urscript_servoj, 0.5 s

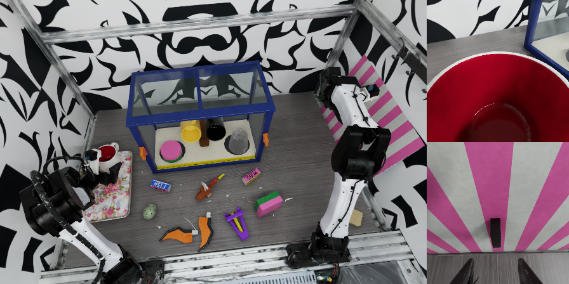R joints -12 123 115 -67 48 71, 426 -530 200, 1 -76 -65, -100 0 -1, 46. L joints 34 115 42 42 54 27, 415 425 61, 87 -37 -33, -40 -92 -2, 86. Camera -93 30 889, 56 -4 -83, -10 -99 -3
servoj([-0.2142, 2.1381, 2.0025, -1.1702, 0.8390, 1.2359]) # right
rq_move(132) # right
servoj([0.5949, 2.0025, 0.7344, 0.7271, 0.9343, 0.4765]) # left
rq_move(25) # left

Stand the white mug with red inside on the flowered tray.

servoj([0.5933, 2.0998, 0.7785, 0.8058, 1.0593, 0.4577]) # left
rq_move(135) # left
